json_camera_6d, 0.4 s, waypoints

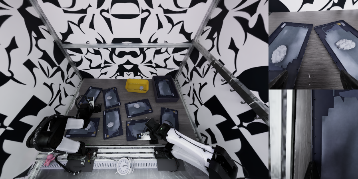R 102 375 694, -31 62 72, -10 -77 63, 2. L -358 134 846, 2 -40 92, 100 4 0, 94. Camera 801, 1 -62 -78
{"right": {"position": [0.102, 0.375, 0.694], "rotation": [-0.946, -0.125, -0.299, -0.096, -0.774, 0.626], "gripper": 0.002}, "left": {"position": [-0.358, 0.134, 0.846], "rotation": [0.039, -0.915, -0.403, 0.999, 0.043, 0.001], "gripper": 0.094}}

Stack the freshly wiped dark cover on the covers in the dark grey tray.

{"right": {"position": [0.098, 0.322, 0.633], "rotation": [-0.938, -0.135, -0.320, -0.100, -0.778, 0.620], "gripper": 0.000}, "left": {"position": [-0.358, 0.134, 0.846], "rotation": [0.040, -0.914, -0.403, 0.999, 0.043, 0.001], "gripper": 0.094}}
